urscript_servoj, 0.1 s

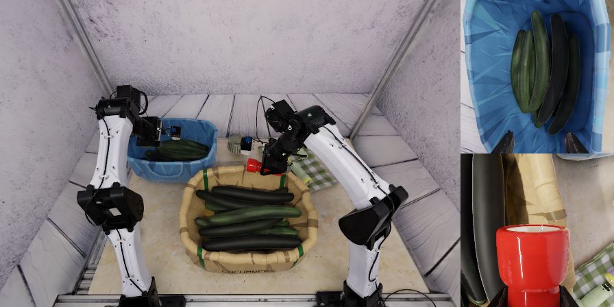R joints 30 116 131 -89 -14 -46, 352 -59 255, 15 34 -93, 97 -23 7, 36. L joints 5 125 144 -83 16 101, 487 302 262, 44 -25 -86, -88 9 -47, 39. Camera -70 61 803, 66 -1 -75, -3 -100 -1
servoj([0.5319, 2.0182, 2.2855, -1.5521, -0.2468, -0.8057]) # right
rq_move(150) # right
servoj([0.0913, 2.1876, 2.5061, -1.4522, 0.2845, 1.7605]) # left
rq_move(142) # left

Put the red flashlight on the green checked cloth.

servoj([0.3563, 2.0511, 2.3671, -1.6309, -0.2492, -0.7875]) # right
rq_move(169) # right
rq_move(140) # left
